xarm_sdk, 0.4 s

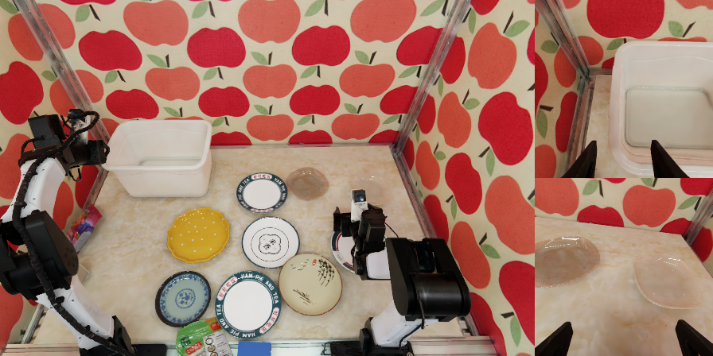R 385 -316 81, 94 -4 -35, 1 -99 14, 94. L 503 444 236, 79 0 -62, 2 -100 1, 51. Camera -140 -54 858, 64 0 -76, -1 -100 -1
right.set_servo_cartesian([385.1, -316.0, 80.7, 158.9, -67.9, 20.2])
right.set_gripper_position(850)
left.set_servo_cartesian([502.8, 443.8, 236.3, 178.6, -51.9, 2.0])
left.set_gripper_position(460)

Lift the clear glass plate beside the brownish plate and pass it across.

left.set_servo_cartesian([548.6, 460.2, 211.5, 180.1, -45.3, -1.3])
left.set_gripper_position(457)
